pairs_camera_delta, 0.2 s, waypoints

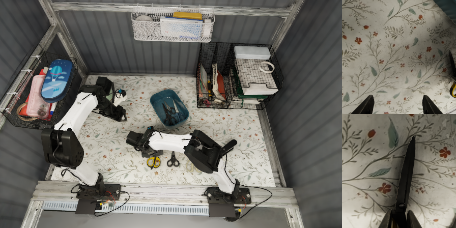R -86 196 982, 6 32 95, 99 -13 -1, 18. L -257 16 948, 25 41 88, 88 28 -38, 60. Camera 963, 0 -53 -85

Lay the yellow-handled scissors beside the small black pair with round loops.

R: position x=+8 y=+2 z=+7 rotation rx=+0.9 ry=+1.6 rz=-0.5 grip=-6 | L: position x=+0 y=+0 z=+0 grip=+1
